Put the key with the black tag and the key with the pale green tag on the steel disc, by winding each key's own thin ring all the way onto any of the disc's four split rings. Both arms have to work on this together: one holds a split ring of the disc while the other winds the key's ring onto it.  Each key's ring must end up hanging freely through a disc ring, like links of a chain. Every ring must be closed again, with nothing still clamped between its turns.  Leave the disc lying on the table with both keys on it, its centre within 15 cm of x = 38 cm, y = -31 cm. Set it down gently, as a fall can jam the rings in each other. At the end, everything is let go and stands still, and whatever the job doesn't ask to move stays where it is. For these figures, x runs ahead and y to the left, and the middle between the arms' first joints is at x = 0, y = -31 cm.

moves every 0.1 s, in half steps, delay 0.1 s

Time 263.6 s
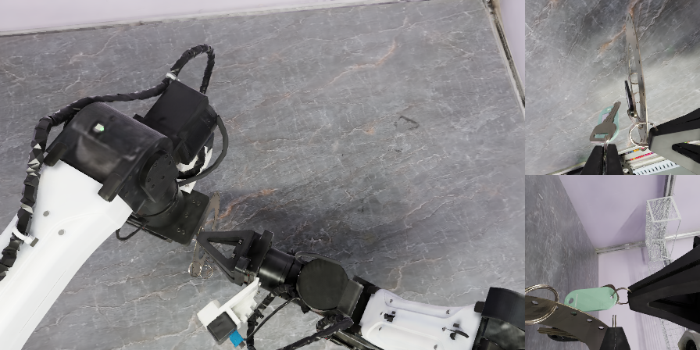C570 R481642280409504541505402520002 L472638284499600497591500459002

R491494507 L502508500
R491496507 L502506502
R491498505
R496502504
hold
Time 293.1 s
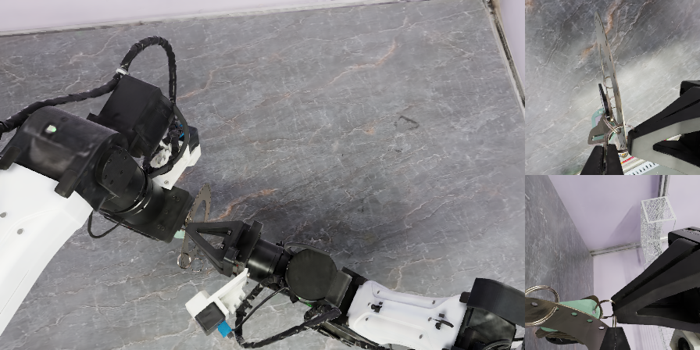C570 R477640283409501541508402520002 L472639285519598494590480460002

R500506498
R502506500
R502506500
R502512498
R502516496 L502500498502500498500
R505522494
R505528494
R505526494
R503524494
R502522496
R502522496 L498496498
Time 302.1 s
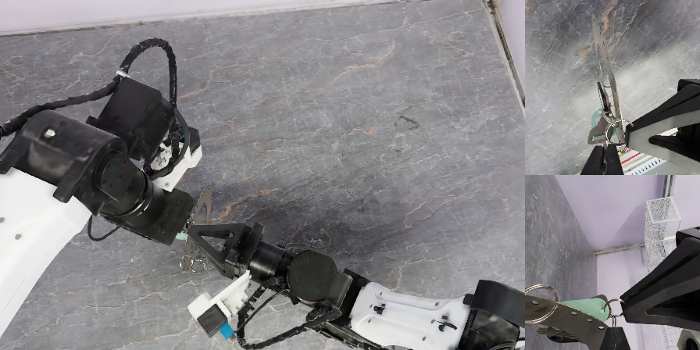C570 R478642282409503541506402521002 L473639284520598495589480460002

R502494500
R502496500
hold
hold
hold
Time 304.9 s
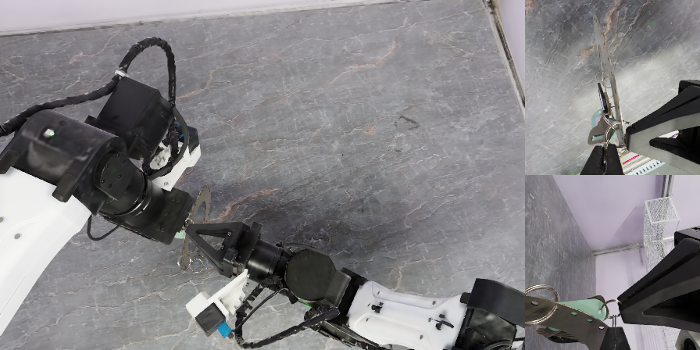C570 R477641283409503541506402521002 L472639285519598496589480460002

R500496500
R500496500
R500496500
R498496500
R500496500
R500496500
R500496500
R498496500
R500496500
R500496500
R500496500
R498496500
R498496498
R498496498
R500496500
R500496500
R500496500
R500496498
R500496500
R500496500
R500496500
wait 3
R500500498
R500506498
R500510496
R502514496
R503518494
R503522494
R505522494
R505522494
R505522494
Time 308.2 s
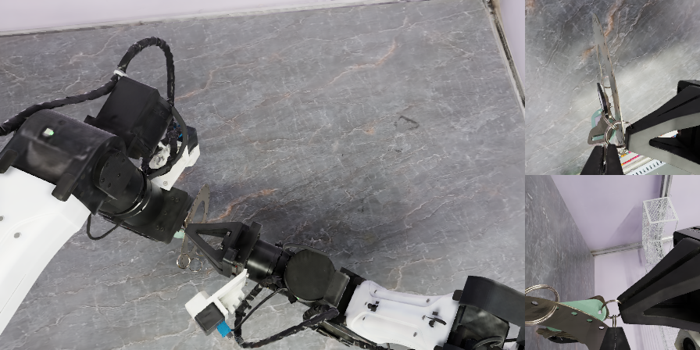C570 R477642283409501541508402520002 L472639285519598496590480460002

R505522492
R505522492
R505522492 L504500498
R505522494 L504500498
R505522492 L504500498
R507522493 L504498498
R509522491 L504498498
R509524491 L504498498
R511524489 L504498498
R511524489
R511524491
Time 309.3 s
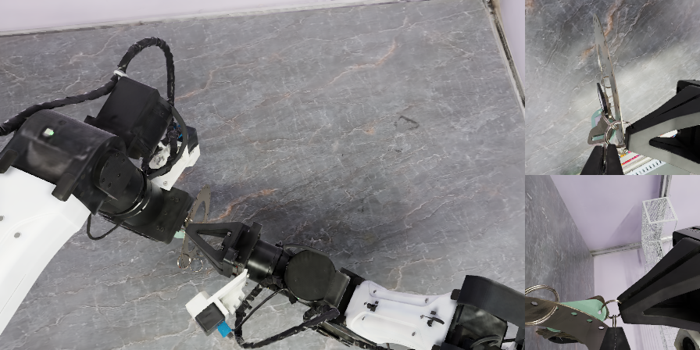C570 R477642283409501541508402520002 L472639285520598495590480460002

R509526491
R509526491
R509526491
R509526491
R507524493
R503524494496500496499 L496500502
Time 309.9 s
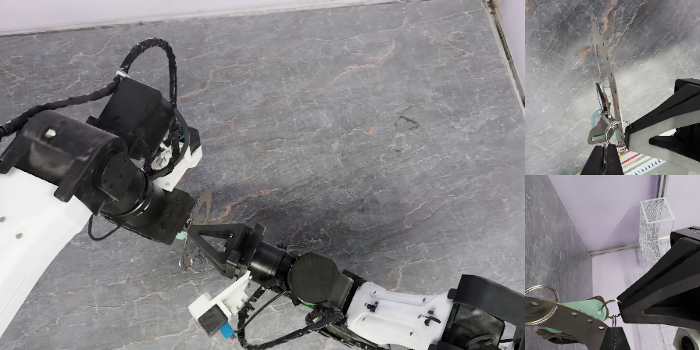C570 R478642282409499541510402519002 L473639284521598495589479460002

R501524494497500494499 L496500504
R500524496495500493499 L494500503
R500522496495500491499 L494500503
R500520498497500494499 L494500503
R500520498497500494499 L494500503
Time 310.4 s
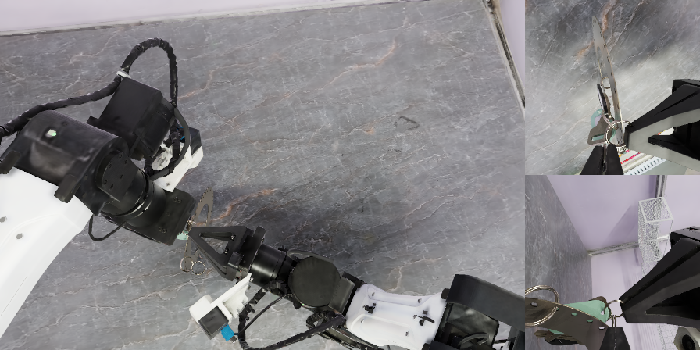C570 R478642282409498542511402519002 L473639284521598495589479460002

R500520498497498494499 L494500503
R500518498497498494499 L494500503
R500518498497498494499 L494500503
R502518500497500494499 L496500504
R502516500497500494499 L496500502
R502516500497500494499 L496500502
R502516500497500494499 L496498502
R502514500497500494499 L496498504
R502514500499500494499 L496498504
R502514500 L498498504
R502512500 L498496502
R502512500 L498496502
R502514500496500498499 L498496502510500503500
R502516498 L498496502518500504500
R502518498494500499499 L496494502525500507500
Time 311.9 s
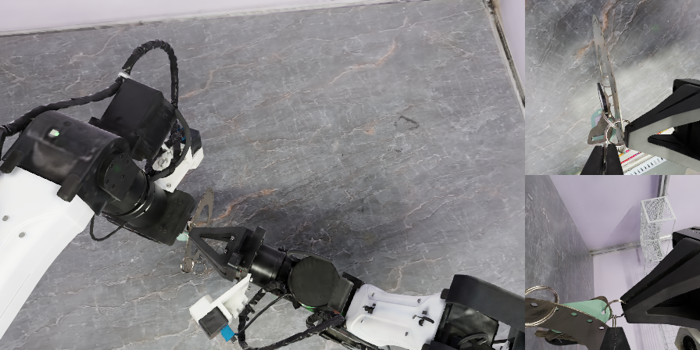C570 R478643282409500542509402520002 L473640284520598494589479460002

R500514498494502501499 L494484503531498507500
R500510498493502505499 L495476508536496506500
R500512498491502505499 L495474510538496506500
R502516500489502505499 L497476512538496504500
R502518500490504503499 L497474514538496502500
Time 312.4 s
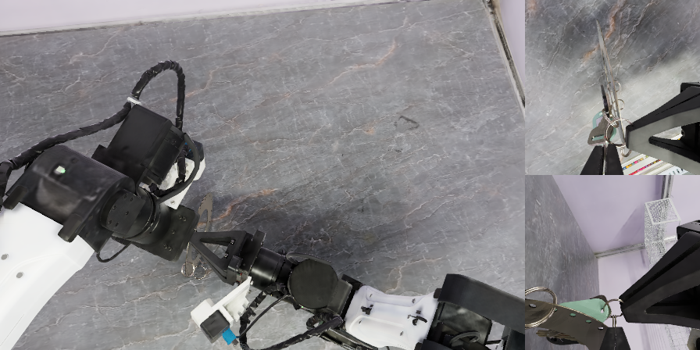C570 R478645280408501540509403523002 L473642282515599505590488457002

R502520500490504503499 L498474516538494500500
R502520500488504503499 L498472518540494500500
R504522502488504501499 L500470522542494498500
R504522502488506501499 L502468524543494496500
R504522504490506501499 L501468526537494496500
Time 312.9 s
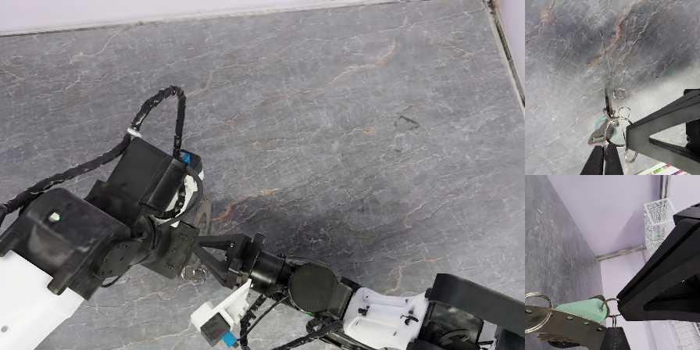C570 R478646279408500539512405527002 L472642280514597518590495457002

R503522506492506499499 L503466528530494497500
R505520509494506497499 L503468530526494497500
R505518509494506497499 L503468530524496496500
R505520507494506495499 L503468530522496496500
R503518506496504496499 L501468530522496496500
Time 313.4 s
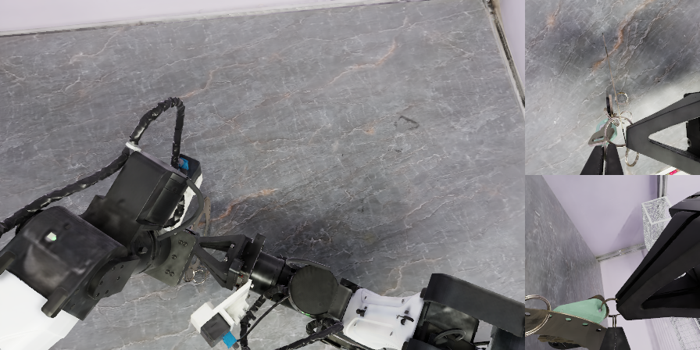C570 R478645279408498540514405529002 L472642280513596523590498457002

R504520504496504496499 L501470528520496496500
R502522502495502493499 L499474526518496498500
R502528500495500491499 L500480522516498498500
R500534500493500489499 L500486520512498499500
R500538498493498487499 L500488516510498499500
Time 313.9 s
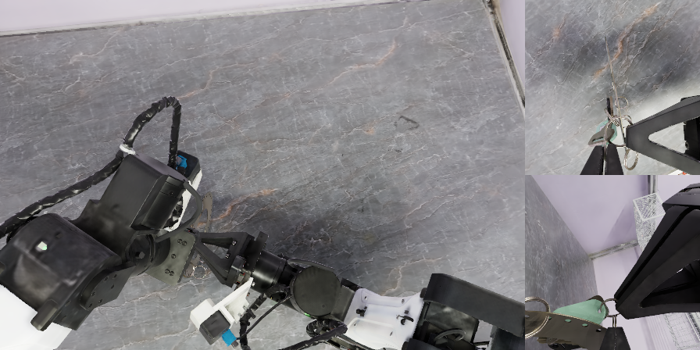C570 R478643280410494542519406527002 L473640281515595528590499457002

R500540498493498487499 L498492516508498501500
R498540496493498487499 L499494514506498501500
R499542494493496487499 L499494512
R497542492491496485499 L497494510
R497542492491496485499 L497494508
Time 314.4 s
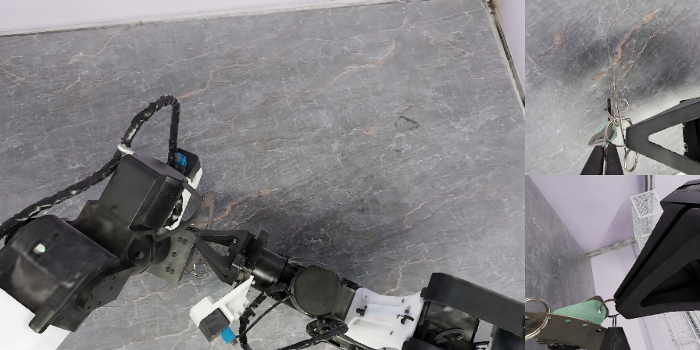C570 R479642281410494544520406527002 L473639282516594530591499458002

R497542492491494485499 L497496508
R497542490493494485499 L497496506
R497544490493494485499 L497496506
R497544488493494485499 L497496506
R497544488493494485499 L497496506
R497544490496494483499 L497496506496500504500
R499546490498494484499 L497498506487500507500
R499550488500494482499 L498500504479500510500
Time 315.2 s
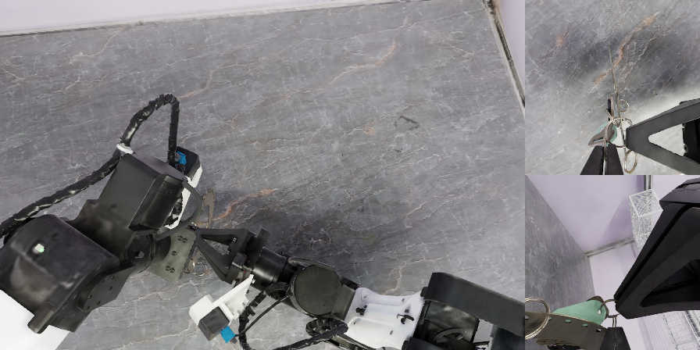C570 R479642281411492545521406526002 L473638283515594531591499458002

R499558486502494476499 L498510502473500513500
R498564482503492474499 L494516495469500513500
R498564480505490474499 L493516491469500513500
R496566480505490472499 L491518487467500513500
R496566478505488472499 L489518485465498513500
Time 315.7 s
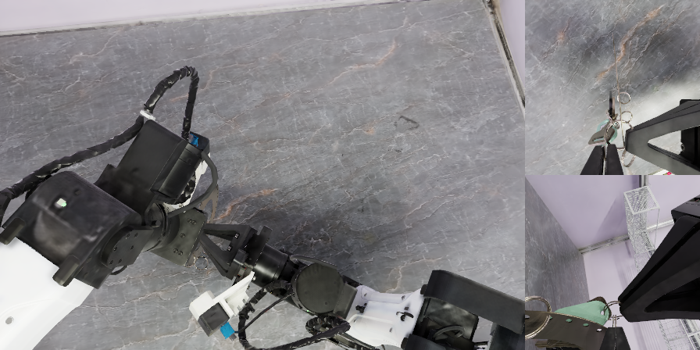C570 R479641283412491547522405522002 L475637285509597522591501458002

R494564475498488476499 L488516483477498506500
R495564473494488477499 L486516481490500499500
R493562471490486481499 L486514479503500494500
R491560471486486483499 L486514479509500493500
R491556469483486484499 L486508479513500491500
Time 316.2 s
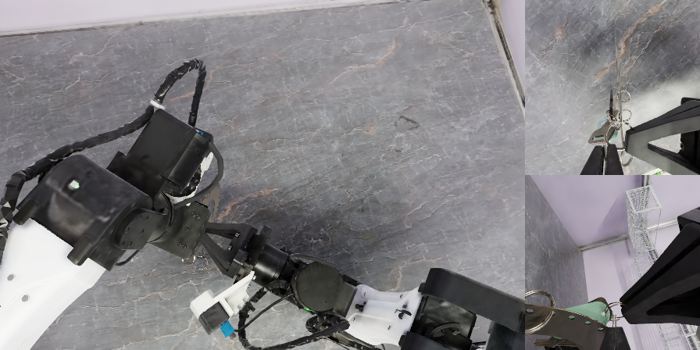C570 R480642283412491547520404520002 L475638286508598520591501458002

R491556473481488486499 L488508483517500492500
R492558475483490484499 L489508487511500493500
R494558477486490483499 L491508489
R496558480486492483499 L493510493
R496562482488492481499 L495512493
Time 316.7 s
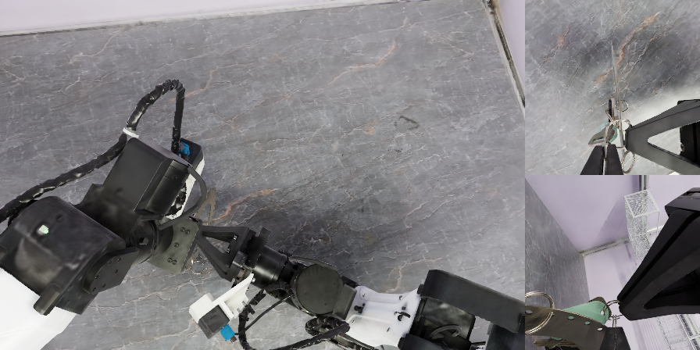C570 R479641282411490545522405523002 L474637284514595528591499458002

R496560480488492481499 L495512493
R496560480488492479499 L493512493
R496560480490492481499 L493512493
R496558480490492481499 L495510493
R496554480490492481499 L495506493
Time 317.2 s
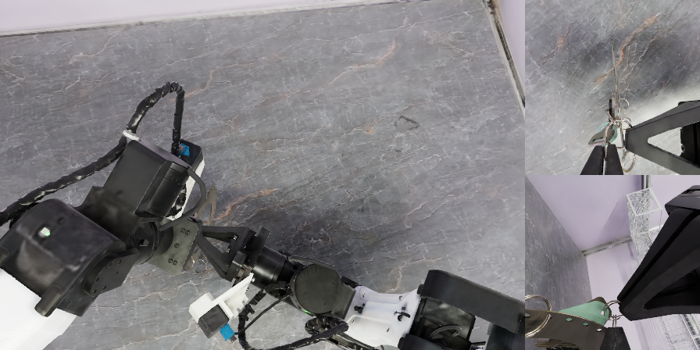C570 R479642282411492545521405524002 L474638284514595529591499458002

R496554480490492483499 L495504493
R496554480492492483499 L495504493
R496552482492492483499 L495504493
R496552482492492483499 L495504493
R498552482492492483499 L497502494
R498552482492492483499 L496502496
R496544483489492485499 L496502496500500502500
R495538485487492485499 L496502496502500500500
R495530489485492486499 L496502496504500498500
R495522491483492488499 L496500496506500499500
R496514496483494490499 L498498498506500497500
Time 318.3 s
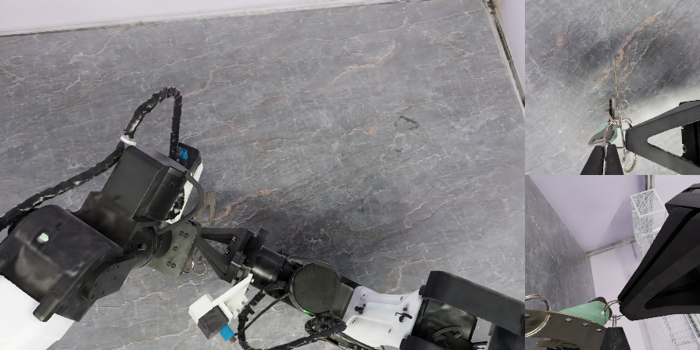C570 R478642282410494544520406527002 L473638283515594530591499458002

R496510500483494490499 L500500498508500497500
R498510502480496494499 L500502500513500495500
R498504502478496498499 L502502498517500494500
R498498502478496502499 L502504496517500494500
R500494504478498504499 L504504496519502492500
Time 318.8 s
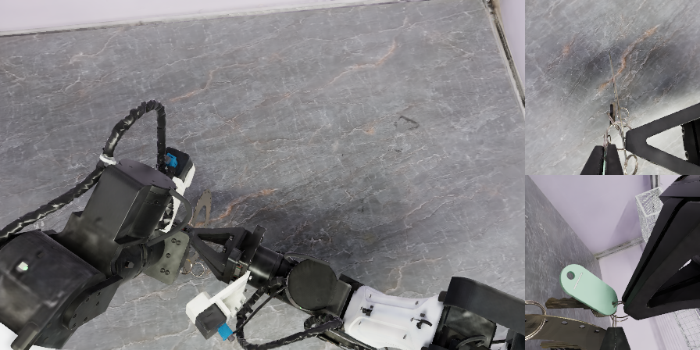C570 R477642281409499542518409536002 L472637283518590539591500459002

R500496504477498506499 L506506499519502494500
R502496504475498506499 L508506499519502494500
R502494504473500507499 L510506501519502494500
R502492504473500509499 L510504501519502494500
R502490504473500511499 L510504503519502494500
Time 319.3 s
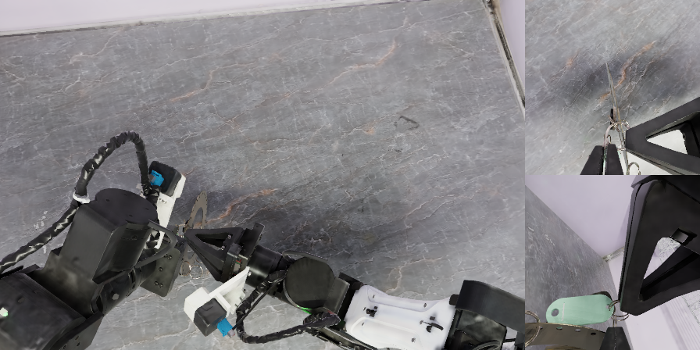C570 R477641281409501541521415549002 L472637282523583551591500459002

R502490504473500511499 L512502503519502494500
R504490504479502508499 L512504505515502495500
R504490504487502507499 L514502505508502497500
R504490504494502503499 L513502507
R504490504 L513504507
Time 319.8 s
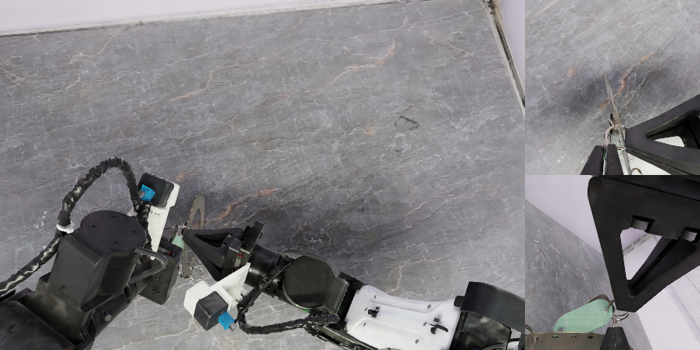C570 R476641280408502540524423559002 L471636282526577558591500459002

R504490504 L514504505
R504490504 L512504505
R504492504 L512506505
R504492504 L512506503
R502492502 L510506503
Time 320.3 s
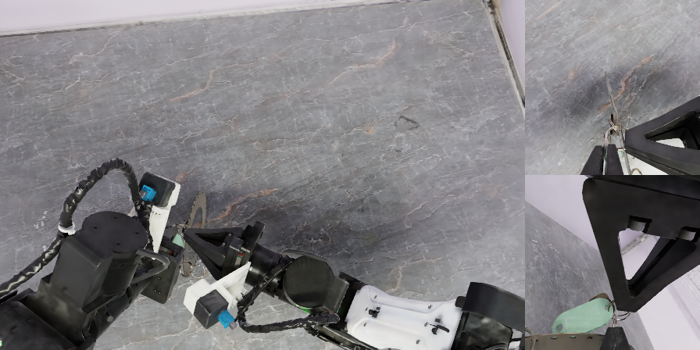C570 R477641281409502541525424560002 L472636282526576559591501459002

R502492502 L508506501
R502490502 L508504499
R502488502 L506504497
R502488502 L504502496
R500490500 L505502494
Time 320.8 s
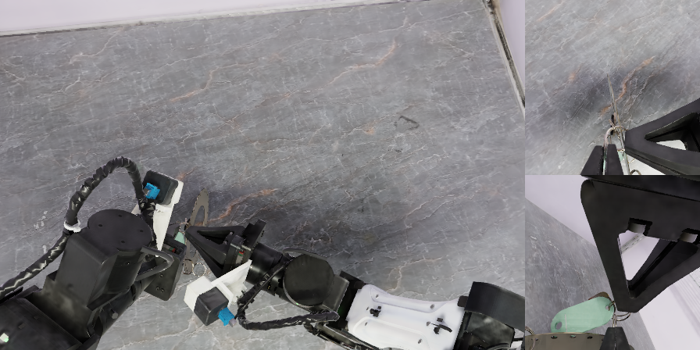C570 R477642282409503542525424560002 L472636283525576560591501459002

R500492500 L505504494
R498492498 L503504494
R500494500 L503504494
R500492500 L503504494
R498486498495498506499 L503502494502502498500
R498480496489498509499 L503502494506502497500
R498472498483498512499 L503500494511502493500
R498462500482500516499 L500494496515502493500
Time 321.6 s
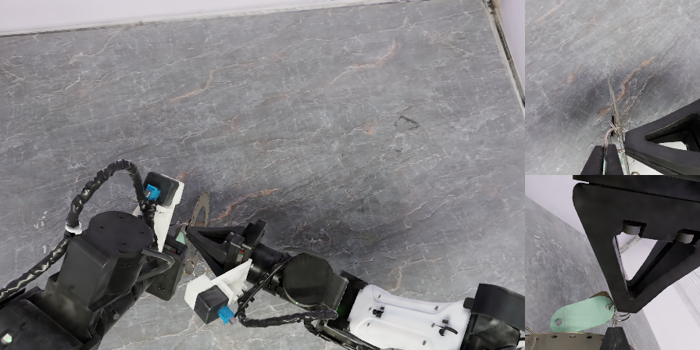C570 R477642282409506542524426563002 L472637283526575561591501459002

R498462500488500515499 L498492496511500495500
R496464502488500517499 L500494496511500495500
R496466504486500519499 L498498498510500497500
R496466504482500520499 L496498498513500495500
R496464504482500520499 L496496498515500495500
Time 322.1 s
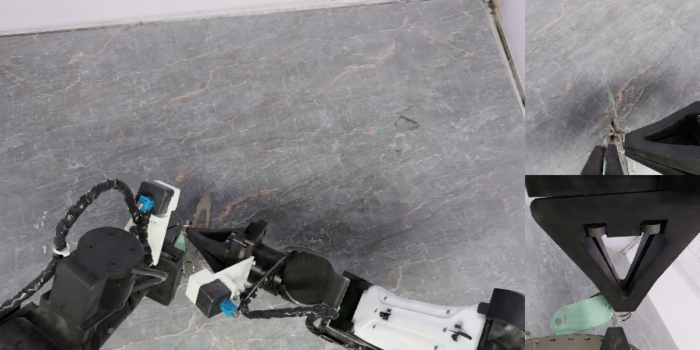C570 R478642281409508541527435571002 L473637283530569566591500459002

R496462504482502522499 L496494498517500496500
R496462504482502522499 L498492500517500496500
R496464504482502522499 L496492502518500496500
R495466506482502522499 L496492502518500496500
R495468506482502522499 L498490502520500496500
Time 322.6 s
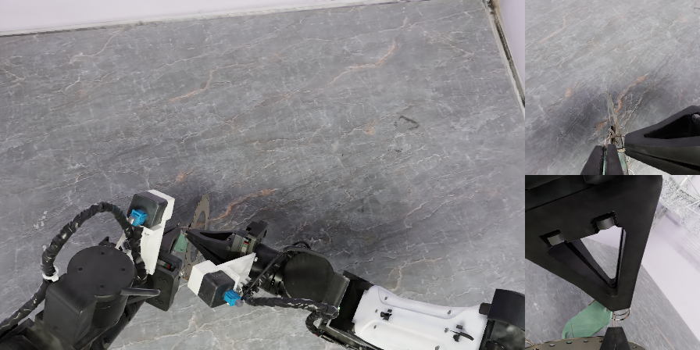C570 R478642281409509540530447580002 L473637282533562571591499459002

R495468506484502523499 L498490502520500496500
R495470506484504523499 L498490504521498494500
R496472504484504523499 L498490504521498494500
R495472506482504522499 L498488504521498494500
R495472506482504522499 L498488504518500496500
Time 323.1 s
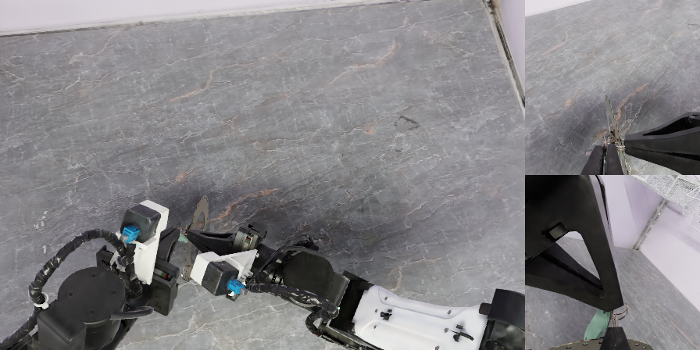C570 R478642281409509540533460586002 L472637282535553577591499459002

R495472506482502522499 L498488504518500496500
R495472506482502524499 L500488504518500496500
R495472506480502524499 L500488502518500496500
R495474506480504524499 L500488502518500496500
R495474506480504522499 L500488504519498494500
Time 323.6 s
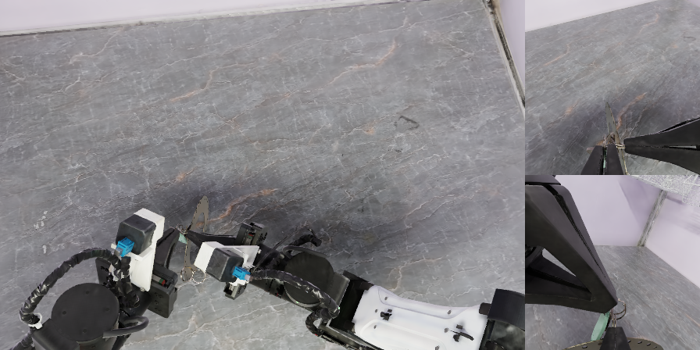C570 R478642280409509540537476590002 L472637282537545581591500458002

R495474506482504522499 L500488504519498494500
R495474506488502519499 L500488504517498496500
R495474506494502518499 L498488504512498499500
R495474506501502514499 L498486504508500501500
R495474506503502512499 L498488504506500501500
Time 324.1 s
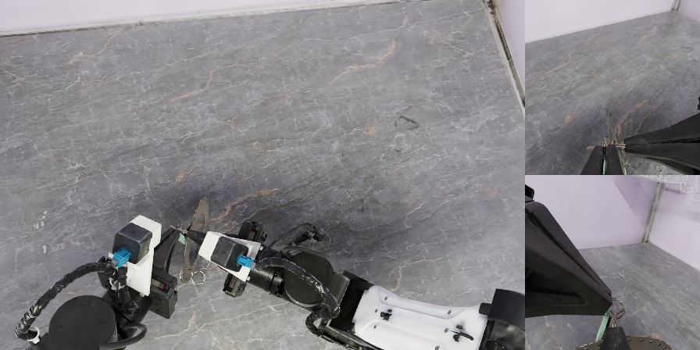C570 R478642281409509540539488591002 L472637282538538584591500459002

R495474506505502513499 L500488502
R495474506505502513499 L500488502
R495476506505502511499 L500492502
R497480506505502509499 L500496502
R498484504503502506499
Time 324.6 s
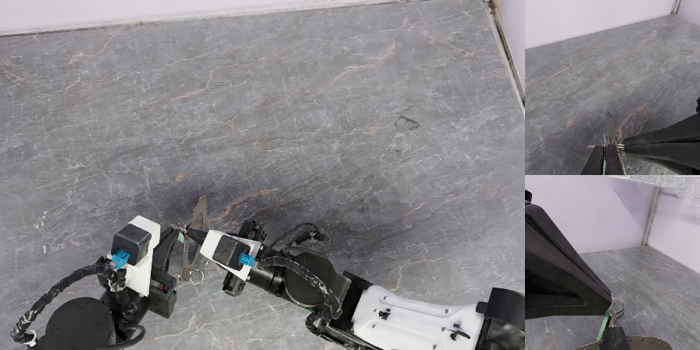C570 R477640281409506540539489591002 L472636282538536585591502459002

R498486502
R498488502
R496490500 L500504498
R498490500 L500504498
R498492500 L502506496
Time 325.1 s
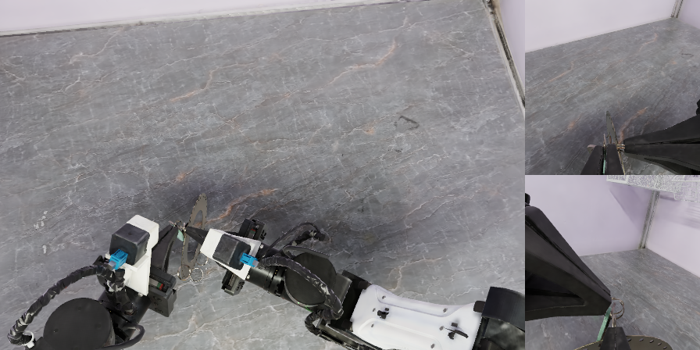C570 R477640281409504541540489591002 L472635282538535586591502459002

R498492498 L502506496
R498492498 L502506496
R498494498 L502506496
R498492498 L502506496
R498494498 L502506496
R498494498 L502506496
R498494498 L502506496
R498494498 L502506496
R498494498 L502506498
R498494500 L500506498
R498494500 L500506498
R500494500 L500506498
R500494500 L500506498
R502494500 L500506500
R502494502 L500506500
R504494502 L500506500
R504496502 L500506498
R504494502 L500504500
R504494502 L500504500
R504496502 L500504500
R504496502
R504496502
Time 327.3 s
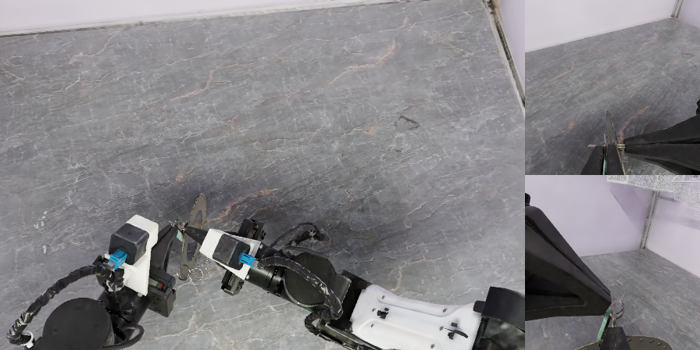C570 R477640281409504541540489591002 L472635282538535586591502459002

R504496502
R504496502
R504496502
R504496502
R502496500
R502496498
R502496498
R502496500
R502496500
R502496498
R500496498
R500496498
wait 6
R500496500
R500494500
R500494502
R500494502
R500494502 L498504498
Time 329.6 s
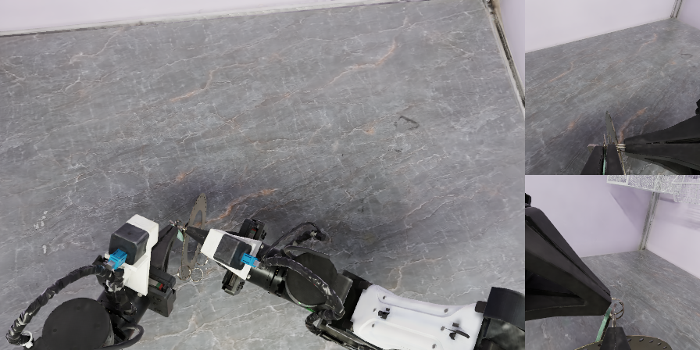C570 R477639281409504541540489591002 L472634282538535586591502459002

R498496502 L498504498
R498496502 L498506498
R498494502 L500508500
R498494500 L500508500
R498496500 L498506498
R498496502
R498498504 L498504498
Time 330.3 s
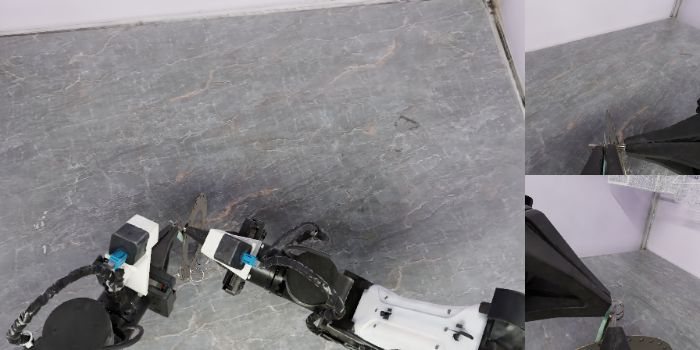C570 R478638281408504540539489591002 L472635282538535585591502459002

R498504504 L500504500
R498506504
R498506504
R498506504
R498506504
R498508502
R498508502
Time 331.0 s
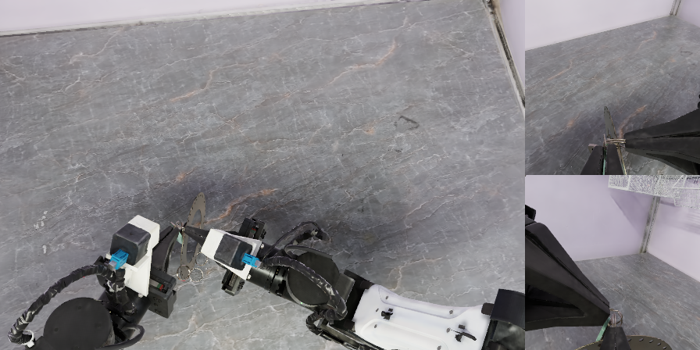C570 R477637281408503540539489591002 L472635282538536585591502459002

R498508502
R500508502
R500508502
R500508500
R500506500
R500506500
R500506502
R500506500
R500504500
R502504500
R502504500
R502504500
R502506500
R502506500 L500498500502500500514
R502506500 L500498500502500500505
R502506498
R502506498
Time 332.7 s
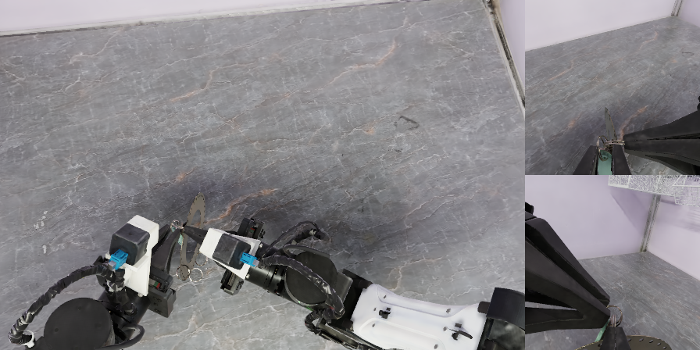C570 R477638281408503540539489591002 L472635282538535586591502459006

hold
R502504498
hold
hold
hold
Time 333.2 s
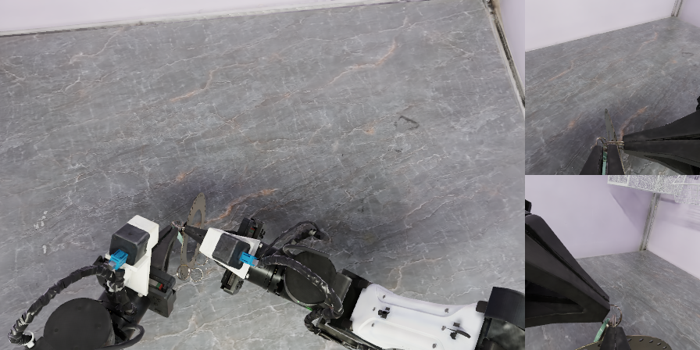C570 R477639281409504540540489591002 L472635282538535586591502459002

hold
hold
hold
hold
R500496500
R500496500
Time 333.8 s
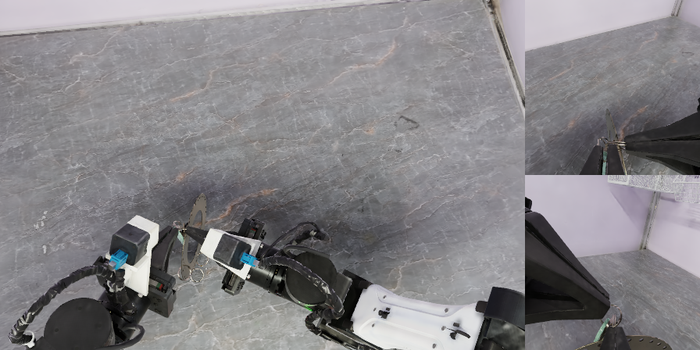C570 R477639281409504540540489591002 L472635282538536586591502459002

hold
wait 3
L498498496
L495494489
R500500500506500497499 L493496489489502493506
R500500500513500495499 L493502489475504488506
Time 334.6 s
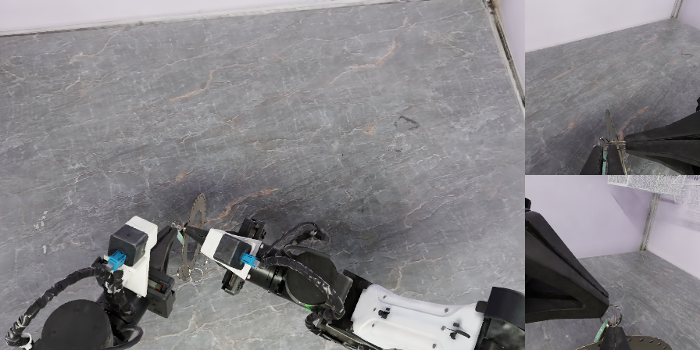C570 R477639281409503540540489591002 L472634282538534586591501459003

R500500500517500492499 L495510491463508484506
R500500498521500492499 L497500494460512480500
R500500498523500490499 L501500490458518478506
R500500500523500490499 L505508486456522478505
R500500500525500488499 L512508485453528485500
